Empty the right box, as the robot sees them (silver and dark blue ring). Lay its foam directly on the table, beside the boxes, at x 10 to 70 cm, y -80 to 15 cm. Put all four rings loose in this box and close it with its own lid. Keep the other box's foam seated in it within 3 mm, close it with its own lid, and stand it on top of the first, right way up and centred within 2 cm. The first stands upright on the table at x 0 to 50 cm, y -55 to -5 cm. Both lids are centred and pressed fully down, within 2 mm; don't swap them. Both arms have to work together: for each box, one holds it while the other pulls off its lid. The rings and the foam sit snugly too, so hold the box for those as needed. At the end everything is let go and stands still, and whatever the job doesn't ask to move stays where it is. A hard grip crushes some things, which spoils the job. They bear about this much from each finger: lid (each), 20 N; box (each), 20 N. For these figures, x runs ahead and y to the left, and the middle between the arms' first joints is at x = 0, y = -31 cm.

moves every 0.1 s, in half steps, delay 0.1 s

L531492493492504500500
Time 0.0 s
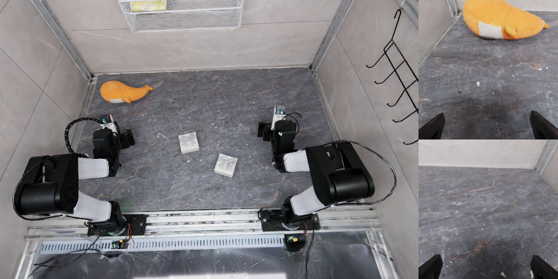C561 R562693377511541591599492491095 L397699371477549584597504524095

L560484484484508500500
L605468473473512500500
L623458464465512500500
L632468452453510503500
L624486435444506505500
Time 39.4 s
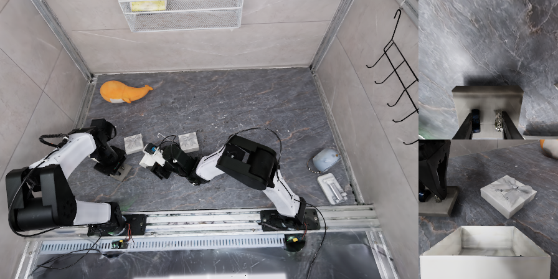C561 R436704341419546537542500591069 L406704330499600497542503591031

R509518496 L503500512
R511522495 L502498510506500499514
R513528493 L503498512506500499514
R511528493 L502498510504500499509
R511528493 L503498505
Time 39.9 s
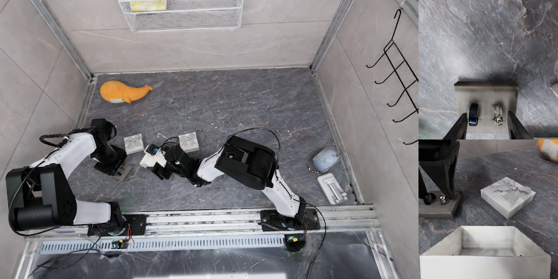C561 R436705340418543538542500591069 L406705331499600499542502591045

R509528496497500495517 L504474507
R509528494496500493517 L506448507
R509522496497500495511 L510438516
R505512497 L513438520
R524498488 L514460507
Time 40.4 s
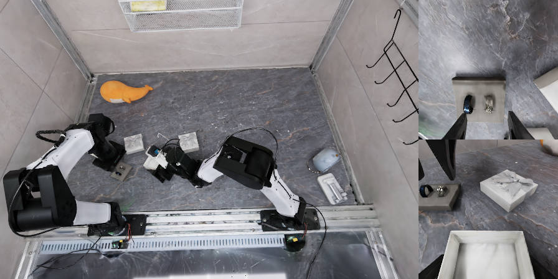C561 R438708340419545537542500591083 L406699334500600501541499591046

R540488480 L509478494
R576468463 L505490488493500498500
R601452451 L504492491
R614436444 L503492495
R609420447504498507500 L501492498
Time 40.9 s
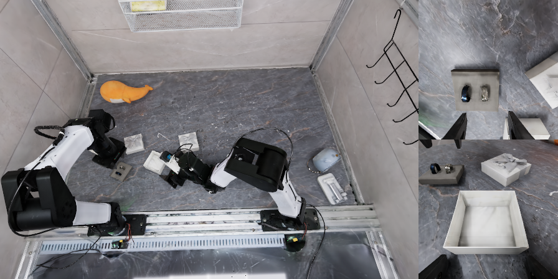C561 R453708333421549536542500591083 L408696334500600500541500591046

R601410451505498511500 L500492500
R601412451505498511500 L500496502
R590428456504498507500
R583444460
R562462469
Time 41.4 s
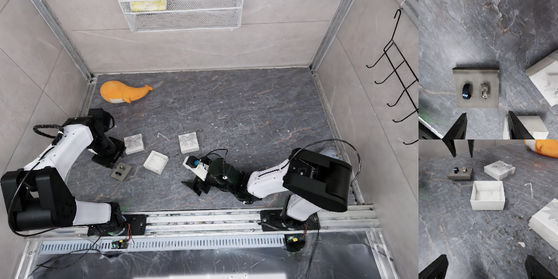C561 R475694323419545537542500591083 L408695334501600499541500591046

R551478473
R529492485
R514498490
R505500495
R501494496
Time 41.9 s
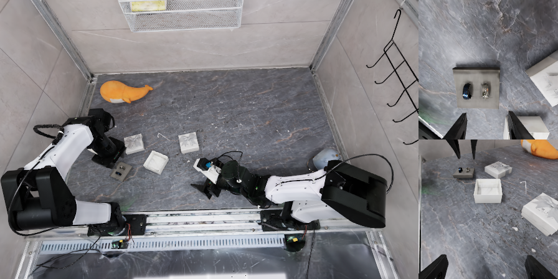C561 R483691319419546537542500591083 L408695334501600499541501591046

R500490498
R500488498
R498488499
R498488499
R498494499
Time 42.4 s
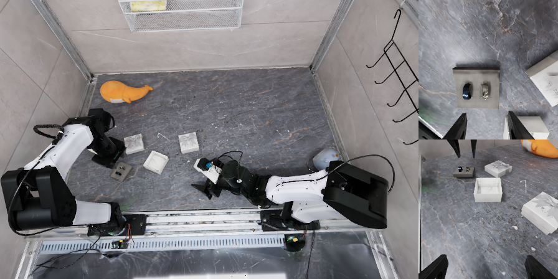C561 R483690319419546537542500591083 L408695334501600499541501591046

R500496498
hold
hold
hold
hold
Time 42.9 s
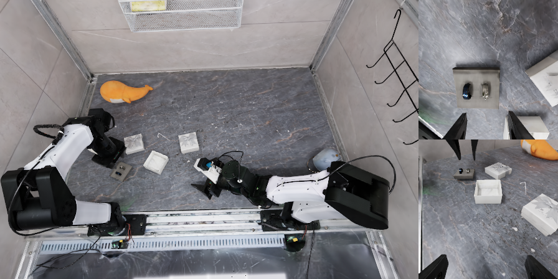C561 R483690319419545537542500591083 L408695334501600499541501591046

hold
L493514498502504500475
L487528497502510501475
L488542495502510501486
L492552492500506500500
L495548495
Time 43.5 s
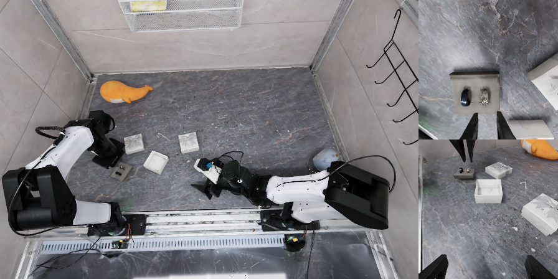C561 R483690319419545537541500591083 L407699334501600500544500590021

L494540499
L494526499
L495516497
L497512495
L496512491
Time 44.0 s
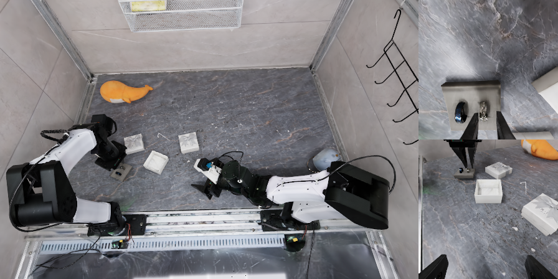C561 R483690319419545537541500591083 L407703335501600501545499589020

L497512488
L497512488
L498508490
L497504497
hold
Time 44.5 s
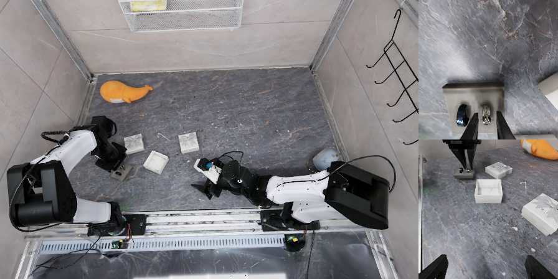C561 R483690319419545537541500591083 L407704334501600500545499589020

hold
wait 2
L500500498498500500494
L500500498500500500494
L500500498500500500490
L500500498500500500491
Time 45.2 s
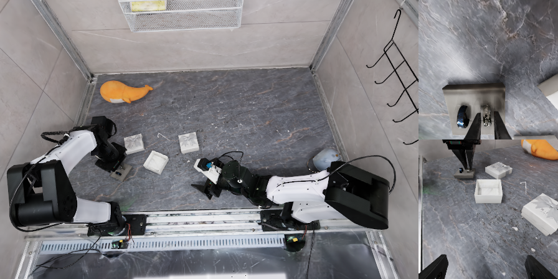C561 R483690319419545537541500591083 L406705334501600500545499589013

L500498500500500500494
L500498500500500500495
L500498500500500500495
L500498500500500500495
L500482500500500500504
L500466500
L502440501
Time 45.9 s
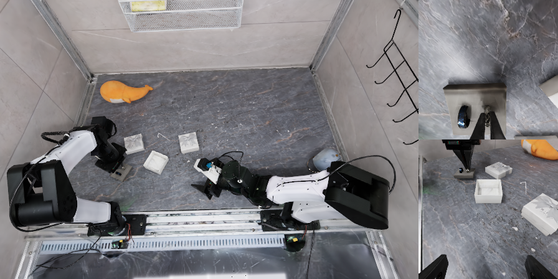C561 R483690319419545537541500591083 L406704333501600499545500589007

L503418505502502501500
L548422503502500501500
L592436496
L629466488496494501500
L633484491496484501500
